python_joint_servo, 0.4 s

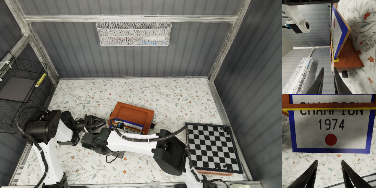R joints 71 122 100 -68 22 91, 189 66 85, 35 -11 -93, -33 -94 -2, 60. L joints 3 121 34 82 84 96, 328 153 95, 15 -99 -2, 1 2 -100, 25. Camera -122 -49 882, 63 -1 -77, -2 -100 0
right.servo_j([1.238, 2.121, 1.752, -1.186, 0.386, 1.582])
right.gripper.move(0.060)
left.servo_j([0.056, 2.113, 0.598, 1.434, 1.473, 1.668])
left.gripper.move(0.025)

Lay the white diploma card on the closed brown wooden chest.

right.servo_j([1.226, 2.134, 1.723, -1.160, 0.389, 1.561])
left.servo_j([0.064, 2.023, 0.592, 1.324, 1.390, 1.675])
left.gripper.move(0.026)
